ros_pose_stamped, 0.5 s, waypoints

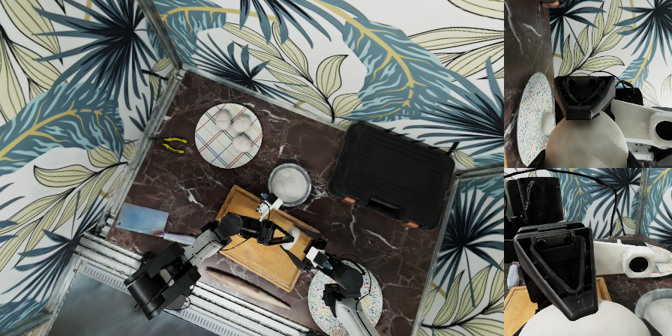R 293 -5 150, 18 98 -1, 98 -18 -1, 68. L 292 3 152, 17 -99 0, -1 0 100, 52. Camera 331 141 909, 14 6 -99, 42 -91 0
right_pose: {position: {x: 0.2927, y: -0.0046, z: 0.1501}, orientation: {x: -0.547, y: -0.455, z: -0.538, w: 0.452}}
right_gripper: {position: 0.0677}
left_pose: {position: {x: 0.2915, y: 0.0031, z: 0.1523}, orientation: {x: 0.704, y: 0.058, z: 0.063, w: 0.705}}
left_gripper: {position: 0.0522}

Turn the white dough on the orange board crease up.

right_pose: {position: {x: 0.2935, y: -0.0065, z: 0.1501}, orientation: {x: -0.545, y: -0.455, z: -0.541, w: 0.452}}
right_gripper: {position: 0.0905}
left_pose: {position: {x: 0.2915, y: 0.0031, z: 0.1503}, orientation: {x: 0.705, y: 0.059, z: 0.058, w: 0.704}}
left_gripper: {position: 0.0443}
